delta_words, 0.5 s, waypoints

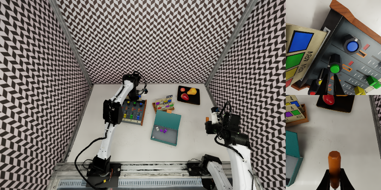R 401 695 340, 0 76 65, 100 0 1, 15. L -72 779 587, 2 100 9, 35 8 -93, 9. Camera 879, 0 77 64, 100 0 0

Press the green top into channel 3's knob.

R right 0 close 15 L down 1 tipaway 0 close 9
